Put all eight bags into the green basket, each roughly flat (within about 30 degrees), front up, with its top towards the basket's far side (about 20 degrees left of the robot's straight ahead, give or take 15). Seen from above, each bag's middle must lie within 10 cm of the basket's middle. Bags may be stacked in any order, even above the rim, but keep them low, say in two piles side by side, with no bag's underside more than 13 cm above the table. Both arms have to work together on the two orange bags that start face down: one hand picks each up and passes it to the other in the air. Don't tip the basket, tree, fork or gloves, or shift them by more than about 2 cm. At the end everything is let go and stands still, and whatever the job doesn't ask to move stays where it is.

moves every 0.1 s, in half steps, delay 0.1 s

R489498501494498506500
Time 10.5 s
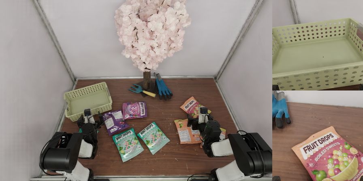C549 R591700377498531595600495503092 L431694376473518595596507526093

R479496503490494510500
R460488506479490521495
R441478514475486530495
R425480514468482538489
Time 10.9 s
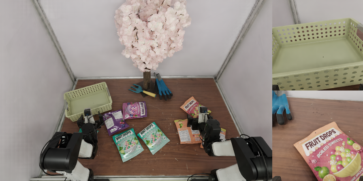C549 R589699377496536593600499505089 L431694376473518595596507526093

R422496504459480541492
R422510495452478542488
R419508494452478542492
R416500493453478544488
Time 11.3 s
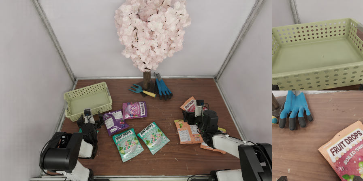C549 R579696380481548586598518512075 L431694376473518595596507526093

R415494494455478543492
R415498494453478544489
R416500492452478542492
R415500490451478543488
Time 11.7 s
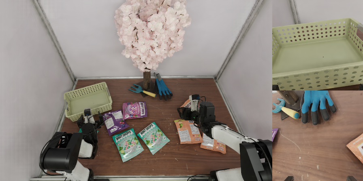C549 R568694381463557573591539516060 L431694376473518595596507526093

R413492491453476544492
R413488491455476543490
R413486491455476543493
R412482489455476543500
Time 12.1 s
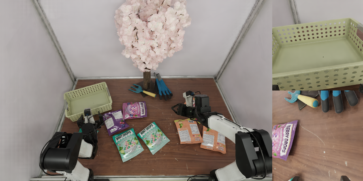C549 R557694383445562556580559514046 L431694376473518595596507526093

R415480490456476545500
R414478488456476545500
R418478488458478544500
R436480487466482534500
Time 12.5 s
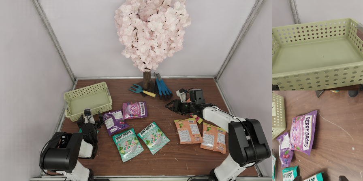C549 R545692384427558536564577506044 L431694376473518595596507526093

R443480488471484530500
R451478490473486526500
R450478493477486524500
R455482493480486522500
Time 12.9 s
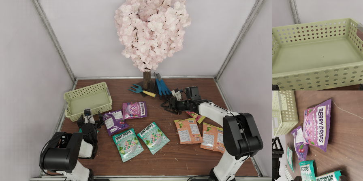C549 R539691383419552526554584499044 L431694376473518595596507526093

R464484492483488519500
R468484492485490518500
R469484494486490517500
R468484495486490517500
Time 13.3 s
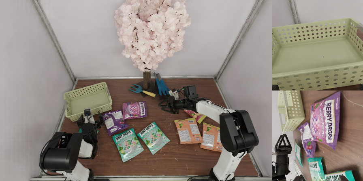C549 R535690383415549520549587495044 L431694376473518595596507526093

R467484498488488516500
R471484498491490512500
R477484496494492510500
R484486495495494507500
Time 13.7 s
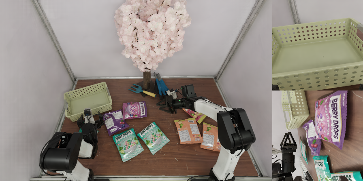C549 R533689383413546516545589493044 L431694376473518595596507526093

R485488494497494506500
R486490496497494506500
R486490496497494506500
R489492497498494505500
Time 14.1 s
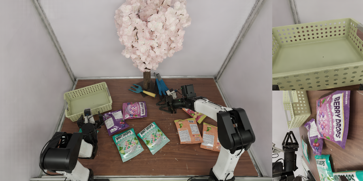C549 R532689383412545515544590492044 L431694376473518595596507526093

R494496497
R496498497
hold
hold
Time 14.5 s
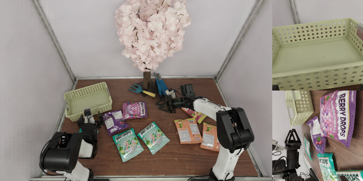C549 R531688383411543513542590492044 L431694376473518595596507526093

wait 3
R496512502
R492524502501502497500
R484546504
R478564505
R478580505500504496500
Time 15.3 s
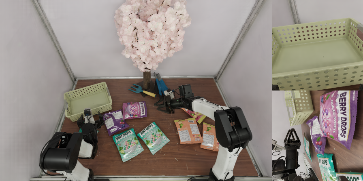C549 R529690383410542512542591493044 L431694376473518595596507526093

R479588507501504493500
R481582511502506492500
R482578512505506493500
R488578511504508495500
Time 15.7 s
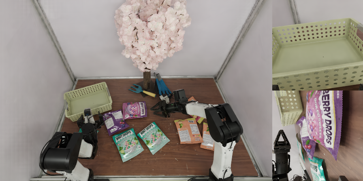C549 R523704383411544510544590491044 L431694376473518595596507526093

R494582510504508495500
R498572508504508495500
R499560510505506497500
R487534509505506497500
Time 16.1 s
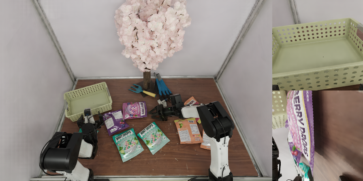C549 R522713383411544510544590491044 L431694376473518595596507526093

R479532507502506495500
R471532505498506492500
R464532506496506493500
R464532506495508491500
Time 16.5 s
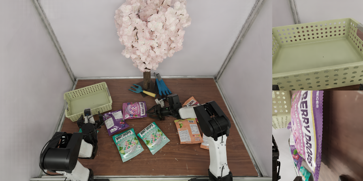C549 R517713385410542511542591495044 L431694376473518595596507526093

R466532505495510491500
R467532507495510491500
R465532508493510492500
R473532508493510492500
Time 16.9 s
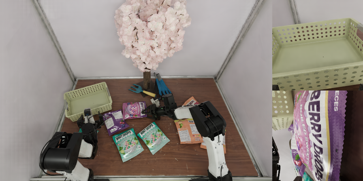C549 R510713385410542511542591496043 L431694376473518595596507526093

R482532508493510492500
R494528506494508489500
R503522505495508491500
R508514502495508491460
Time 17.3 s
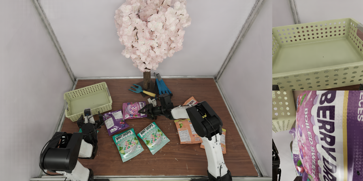C549 R505713386410542511542591495043 L431694376473518595596507526093

R510506501495508491460
R508494502496508493478
R510490501498508492487
R510474501498508492487
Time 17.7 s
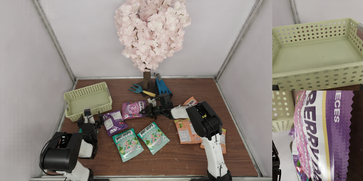C549 R505713386410543511542590494014 L431694376473518595596507526093

R510458501498508492487
R510420501500508496490
R507386505502506499490
R505372509506506503490
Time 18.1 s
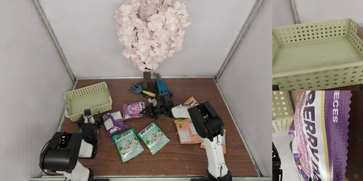C549 R507711385412546510545588489013 L431694376473518595596507526093

R501366515513504507490
R501394513516504507490
R502426512512504505490
R503448510509504504490
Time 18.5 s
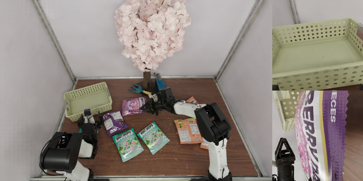C549 R506700385412546510545589488013 L431694376473518595596507526093

R503454510509504504490
R501450513515502506490
R500448516516502507490
R500450516516502507490
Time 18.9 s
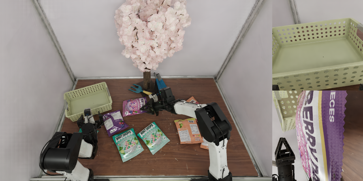C549 R507700385412547509545588486013 L431694376473518595596507526093

R501454515515502506490
R501468513512502505490
R500486509508502502490
R500502504
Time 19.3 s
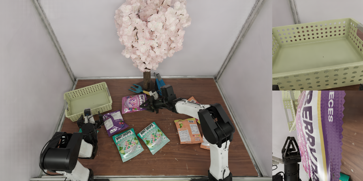C549 R506692386411543513542590493013 L431694376473518595596507526093

R501510502
R502512499
R502510499
R501510497
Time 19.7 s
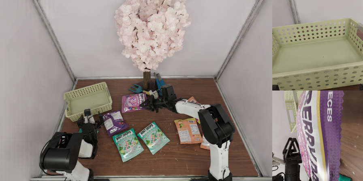C549 R506692387411543514542590493013 L431694376473518595596507526093

R501510497
R501510497
R503510496
R503510496
R501510497
R508508486501496497490 L506492499497508499500
R514504476507492496490 L513484495496516500500
R526498456519484494490 L525466491493532499500
R533482441532476492490 L536460487490544499500
R539464433542470493490 L547468486483554498493
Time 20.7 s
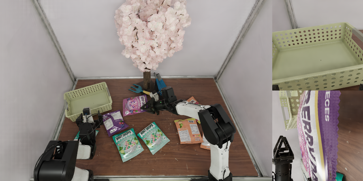C549 R508696383412545512545589496012 L431688375480517596598507520093

R540458432548468492490 L559478486477562499493
R539464430548464492490 L564484488472566499491
R537474427547462490490 L567486486472568499495
R531482428546460488490 L569486480474568498493
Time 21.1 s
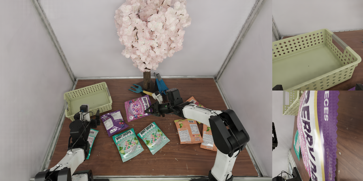C549 R514690374413547511549585522012 L436680374503521598600507495083

R528484430546460488490 L570486478476568497500
R521482438546460488490 L570482473477568496493
R515482444546460488490 L567476472480568497500
R505484451546460488490 L566474471482568496493
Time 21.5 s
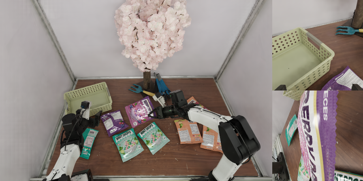C549 R518686366414550509547571552012 L444675372533531589593505463074

R502488458545460487490 L565478469482568496500
R493488467544462485490 L563484465481568494494
R483484473544462485490 L561484462483566494500
R471474489548462487490 L558484461484566493500
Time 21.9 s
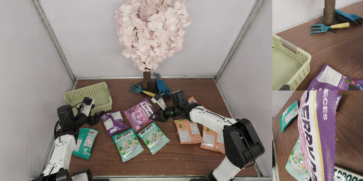C549 R518686362417555505541555573012 L451672370557538572578501438066

R465468499551462488490 L557484459484564493500
R460472506548462487490 L557484457484564491500
R457484510544462485490 L556484453484564491500
R469504506529472486490 L545488457487548489500
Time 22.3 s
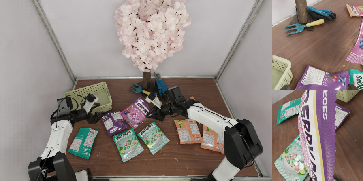C549 R513679363417556507530533589012 L456670369573543554561497420066

R475516505522476486490 L544488455489542488500
R479516503517480486490 L541488455489538488500
R472508506518480488490 L538482465490536490500
R471504505518482490490 L533480473491532489500
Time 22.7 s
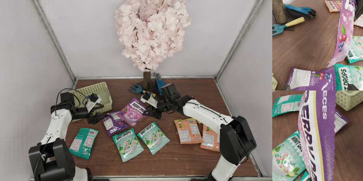C549 R508678366420560507521516596012 L460670366582545534542492410066

R476506502513484491490 L528482473491524489500
R480510502509486491490 L525482475492518486500
R483510502507486492490 L521480477492516486500
R482510501507486492490 L522480481492514486500
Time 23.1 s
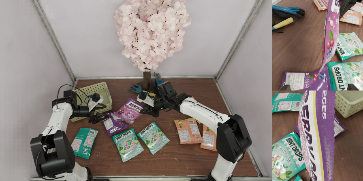C549 R505677368421561508515507599012 L462670364585546526533491406066

R483510498505488493490 L520480487493512488500
R485510494502490492490 L520480487493508488500
R489512492499492494490 L517480489493506488500
R492512493497494495490 L513480491493504488500
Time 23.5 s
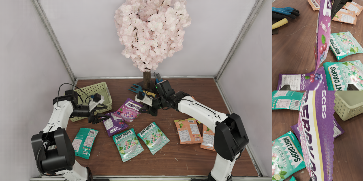C549 R504677369422562508512502599012 L463670363586546522529491405066

R493514492495494496490 L512482493493502488500
R493514492494496497490 L512482493493502488500
R493512492494496497490 L511486494494502489500
R493510492494496497490 L507488496496502493500
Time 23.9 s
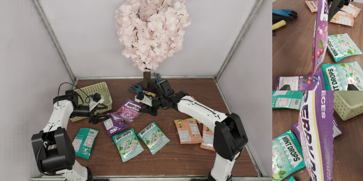C549 R504677369422563508511502599012 L464669362587544520528489405066

R496506493 L504494498
R497500495
R500498496
hold
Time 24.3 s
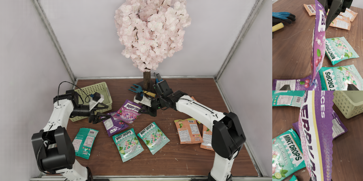C549 R503679368424564505510504599012 L465667362589542519527487405066

hold
hold
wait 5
L508510502501500497500
L516518505502500495500
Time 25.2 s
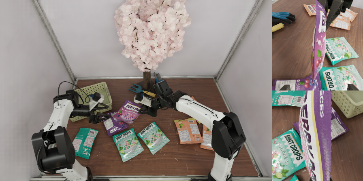C549 R503679368423564505510504599012 L465668362589542519527487405066

L533532507501500490495
L545542507499500487495
L554538511502498487492
L556524519506496490494
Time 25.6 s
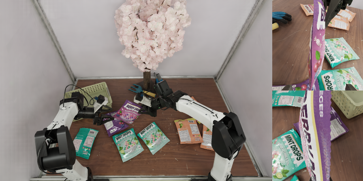C549 R503679368423564505510504599012 L472676362591539516524483404059

L552508524508496493500
L549498528510494497500
L534494525508494498500
L520496516506492499500
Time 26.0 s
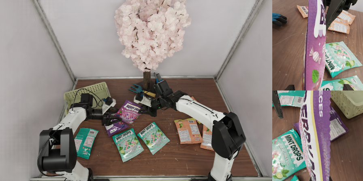C549 R503679368423564505510504599012 L480678363592536515522483404056

L504494516506492499500
L497496511505492502500
L497494506505494502460
L496496502504496503460
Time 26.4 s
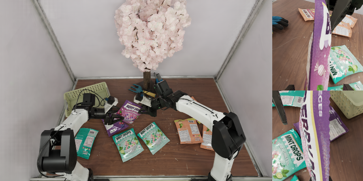C549 R503679368423564505510504599012 L482678365592535517524484404038

L496498500504496503462
R500498504 L498496496503498501479
R500500504 L499496498504498503480
R500500504 L499496498503498501481
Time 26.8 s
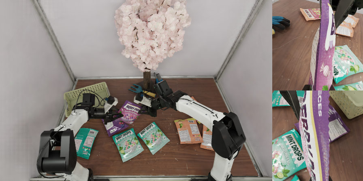C549 R503678367423564504509505600012 L482678365592535518525485404020

R500500504 L500498500503498501481
R500502504
R500502504
R500502504
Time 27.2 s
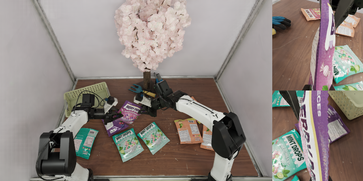C549 R503678367423563504508504600012 L481678365591536520526486404020

R500502504
R502502504500504500529
R502502504500502500529
R503502501499502498523
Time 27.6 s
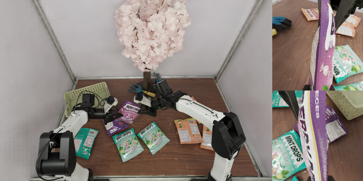C549 R502677369422562506509503600039 L482678365591536520526486405020

R506510494
R507510492495500496500
R507510492495500496500
R525498491495500496500 L498496501
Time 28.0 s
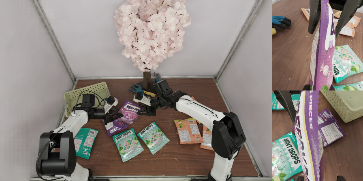C549 R502677369422562506510502600040 L482678365591536520526486405020

R541482491 L498496501
R560460490496500497500 L487492509492494498490
R573438487496502502500 L476488518485488494490
R561438487 L477486520485488494490
